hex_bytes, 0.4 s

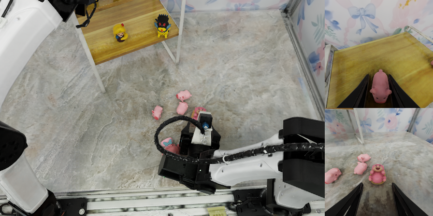R 111 658 263, 13 39 91, 99 0 -14, 61. L -142 353 514, -4 52 85, 100 1 4, 45. Camera 701, 0 89 45, 100 0 0

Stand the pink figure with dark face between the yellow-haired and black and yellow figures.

81275C90F83481687055D7B17EF6BB8287F57FD81F
